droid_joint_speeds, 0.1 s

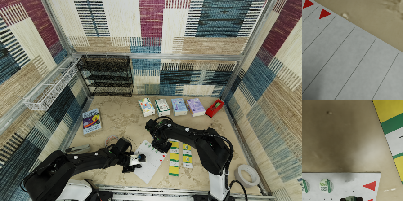R joints 48 112 82 -61 1 80, 244 -44 41, -3 -3 -100, -54 -84 4, 12. L joints -35 78 24 -8 32 47, 159 83 16, 0 -66 -75, -100 0 -1, 0. Camera -102 -1 834, 69 3 -72, 3 -100 -1

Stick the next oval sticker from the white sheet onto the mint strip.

[-0.36, -0.05, -0.06, 0.04, 0.00, -0.71, 0.93, 0.00, 0.00, 0.00, 0.00, 0.00, 0.00, 1.00]
